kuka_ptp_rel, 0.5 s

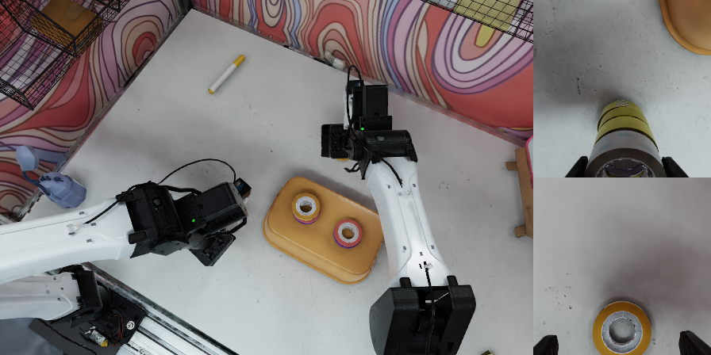R joints 30 149 138 -47 -1 0, 539 13 58, 46 26 -85, 50 -86 0, 81. L joints -38 80 51 -50 -5 -22, 217 152 74, 20 -5 -98, -25 -97 0, 46. Camera 142 -12 742, 32 18 -93, 47 -88 -1

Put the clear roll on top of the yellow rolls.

R: PTP_REL {A1 -0.13, A2 -0.05, A3 -1.83, A4 1.87, A5 -0.30, A6 -0.25}
R: GRIP(82.2)
L: PTP_REL {A1 -0.04, A2 -0.10, A3 -0.01, A4 0.04, A5 -0.02, A6 -0.06}
L: GRIP(35.7)
